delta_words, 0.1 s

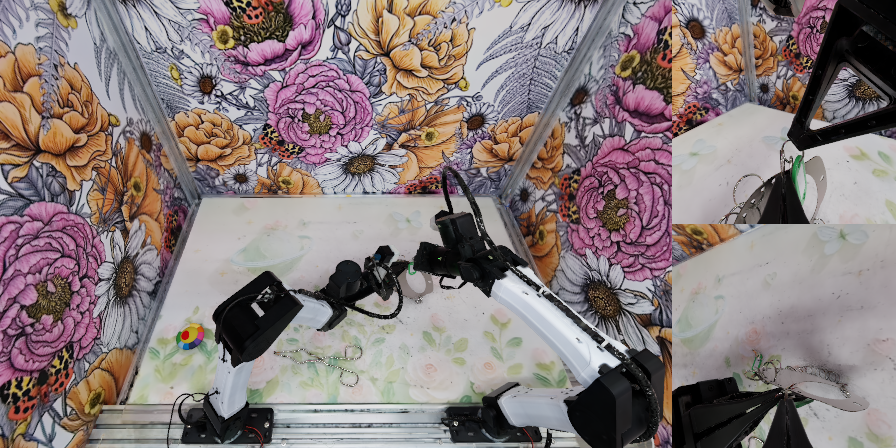R 204 679 464, -32 76 57, 92 39 -1, 1. L 173 715 466, 88 2 47, 47 -1 -88, 2. Camera 886, 0 76 65, 100 0 0

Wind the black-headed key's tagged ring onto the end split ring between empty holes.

R right 17 up 21 away 13 tipaway 3 cw 3 tipright 2 close 1 L right 1 up 28 away 3 ccw 1 close 2
